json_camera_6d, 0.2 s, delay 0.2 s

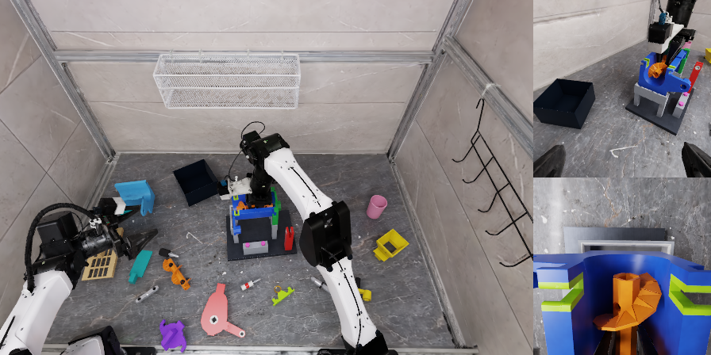R -42 84 880, -25 66 71, -12 -75 65, 17. L -320 114 763, 73 -34 60, 66 57 -49, 94. Camera 873, 0 -65 -76
{"right": {"position": [-0.042, 0.084, 0.880], "rotation": [-0.961, -0.077, -0.266, -0.121, -0.749, 0.651], "gripper": 0.017}, "left": {"position": [-0.320, 0.114, 0.763], "rotation": [0.178, -0.752, -0.635, 0.664, 0.568, -0.486], "gripper": 0.094}}

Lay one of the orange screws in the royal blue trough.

{"right": {"position": [-0.038, 0.084, 0.880], "rotation": [-0.962, -0.076, -0.261, -0.117, -0.752, 0.649], "gripper": 0.000}, "left": {"position": [-0.320, 0.114, 0.763], "rotation": [0.178, -0.751, -0.635, 0.663, 0.569, -0.487], "gripper": 0.094}}
